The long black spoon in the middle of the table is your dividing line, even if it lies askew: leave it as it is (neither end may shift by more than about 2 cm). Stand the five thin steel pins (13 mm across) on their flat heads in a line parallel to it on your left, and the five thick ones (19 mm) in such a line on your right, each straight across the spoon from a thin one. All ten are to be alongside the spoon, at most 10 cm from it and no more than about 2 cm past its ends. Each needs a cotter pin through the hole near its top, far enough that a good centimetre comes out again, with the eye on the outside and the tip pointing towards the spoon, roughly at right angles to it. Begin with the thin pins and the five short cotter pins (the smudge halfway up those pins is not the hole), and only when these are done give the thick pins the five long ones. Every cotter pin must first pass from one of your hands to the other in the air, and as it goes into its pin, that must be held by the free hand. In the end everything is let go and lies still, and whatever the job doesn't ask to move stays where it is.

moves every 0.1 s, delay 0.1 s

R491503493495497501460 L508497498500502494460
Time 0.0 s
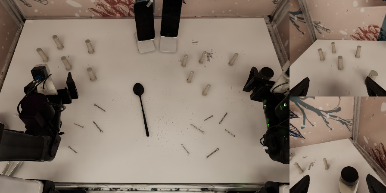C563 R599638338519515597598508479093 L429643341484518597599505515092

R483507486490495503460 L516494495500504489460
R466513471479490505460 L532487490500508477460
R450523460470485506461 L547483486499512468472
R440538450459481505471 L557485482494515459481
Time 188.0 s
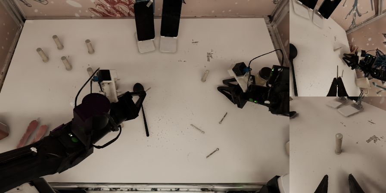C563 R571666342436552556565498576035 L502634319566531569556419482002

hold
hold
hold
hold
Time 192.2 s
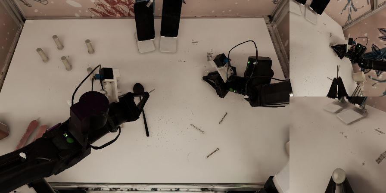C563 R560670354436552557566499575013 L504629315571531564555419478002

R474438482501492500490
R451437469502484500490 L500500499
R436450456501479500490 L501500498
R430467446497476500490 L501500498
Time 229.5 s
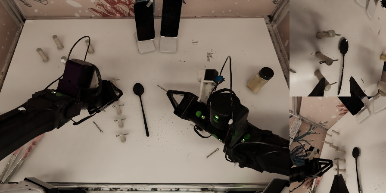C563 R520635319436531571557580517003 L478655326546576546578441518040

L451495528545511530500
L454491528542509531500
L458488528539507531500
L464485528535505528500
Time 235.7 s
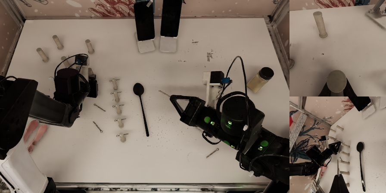C563 R521628312431531566556580520003 L452668356515553583598500483019

L524417493503516500490
L541417487503528500490
L557431475500540501490
L565444465497546502490
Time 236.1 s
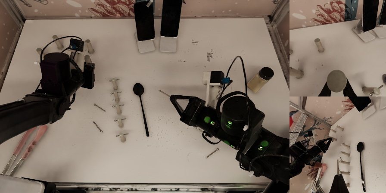C563 R521628312431531566556581521003 L460642352530550581594501465019

R500500499 L573463457497552502490
R499500499 L579474453499557501490
R498500498 L579493451501557499490
R498500498 L576505452502556497490
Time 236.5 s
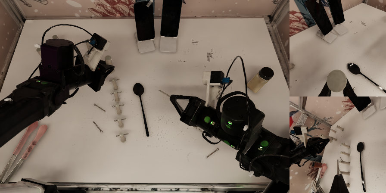C563 R521628312431530566556581521003 L479636342560555559570500429019

R498500497 L565510459503546496490
R498500498 L555506465504537495490
R499500498 L545491472507525493490
L539482478508517493490
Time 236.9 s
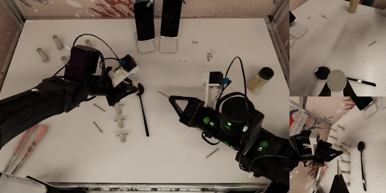C563 R520628311430530565555581521003 L497646328578558525534495406019

L532478484508510493490
R500500500 L526480487507506494490
L515482493506503494490
L508481499505501495490
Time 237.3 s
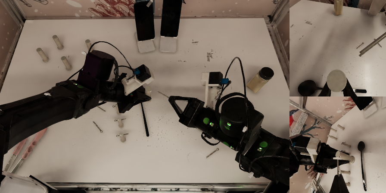C563 R520628311431530565555580521003 L507646321582555517523496403019

L504479505506500495490
L504478506506500495490
L504478506506500495490
L504478506506500495490
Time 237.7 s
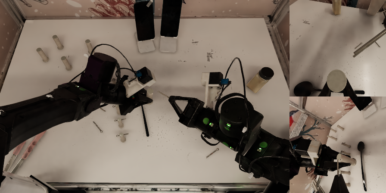C563 R520628311431530566556581521003 L507646320582555517523496403019

L504480505506500496490
L503485504504500497490
L502491502503501498490
L502496502
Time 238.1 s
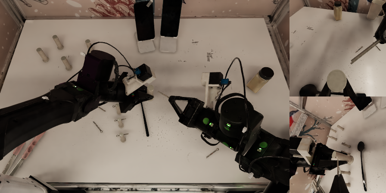C563 R520628311431530566555581521003 L508641321583552520523500403019

L502497501
L502498501
L501498501
hold
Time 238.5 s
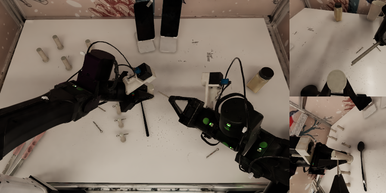C563 R520628311431530566555581521003 L508641322584551520523500403019

hold
hold
hold
hold
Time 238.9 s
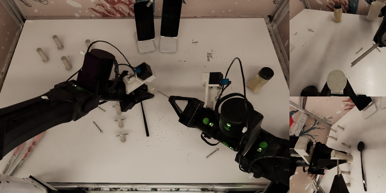C563 R520628311431530566555581521003 L508640322584551520523500403019

R496499501
R493498501
R493499502 L500501500
R495503504
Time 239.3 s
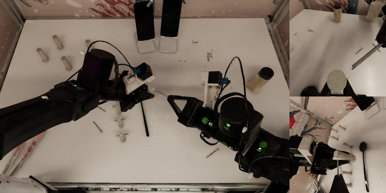C563 R518626311430529565555581522003 L508640322584551519522501402019

R498506504
R499505504
R499503503
R499503503
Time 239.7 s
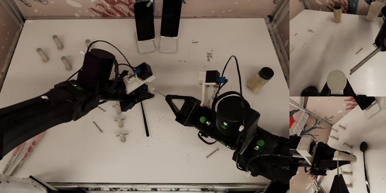C563 R518627312431530565555581521003 L508640322584550520522501402019

R499503503
R499504503
R499502503
R499500502
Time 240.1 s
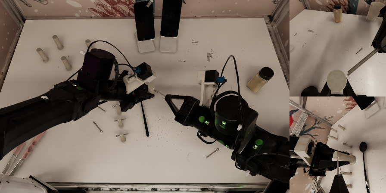C563 R517628312431531565556580521003 L508640322584550520522501402019

R499499502
R499499502
hold
R499499501
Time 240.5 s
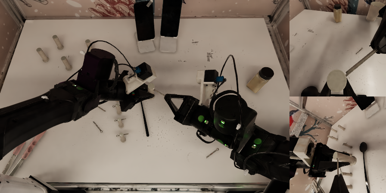C563 R517628313431531566556581521003 L508640322584550520522501402019

R500498501
R499498501
hold
hold
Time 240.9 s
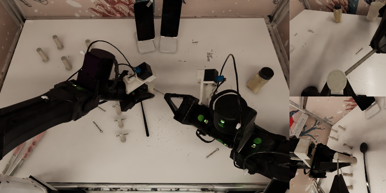C563 R517627313431530566555581521003 L508640322584550520522501402019

R499500501
R499500502
R498501502
R499500501
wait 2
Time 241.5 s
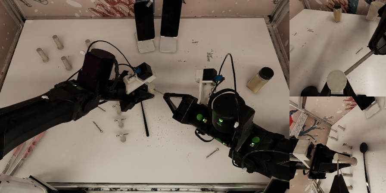C563 R516628313431531566556580520003 L508640322584551519522501402019

hold
R499501500503500503498
R499503500506501505498
R499505500509501509498
R500506500511502511498
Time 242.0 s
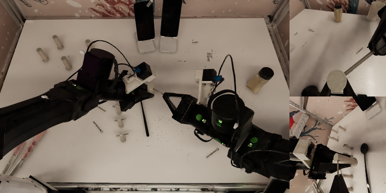C563 R516628314431528567554581522003 L508640322584551520523501403019

R499506500512502512498
R500504500513502513498 L502498499
R499502500512502512498 L503496498
R500500501511501511498 L503495498
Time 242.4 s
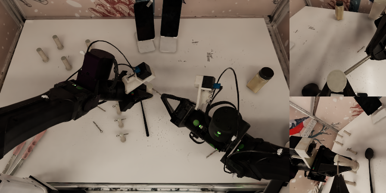C563 R515631315430513570546584530003 L507642322583552520524500403019

R498499502508501508498 L504495498
R497498503506501506498 L503496499
R498497503504501504498 L501497501
R499497503502501502498 L499497503
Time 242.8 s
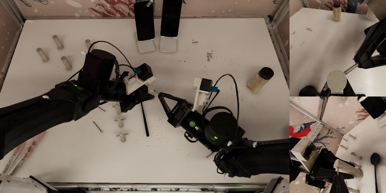C563 R513632316430502571539584536003 L508641321584551518522499402019

R497498503 L498498503
R496500504 L498499502
R494501505 L497501502
R495501503 L497501501
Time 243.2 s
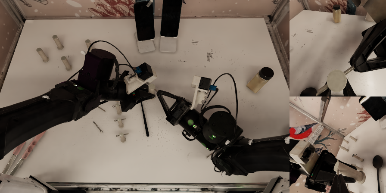C563 R512631318430500572538585537003 L509640321585550519521501402019

R497501502 L497501501
R498502500 L498502500
R498502500 L498502500
R499502500 L498502500
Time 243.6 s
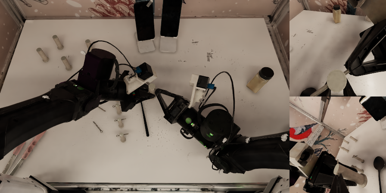C563 R511631319431500572538585537003 L509640322585550519521501402019

R499502499 L498502500
R500502499 L499502500
R500502499
hold
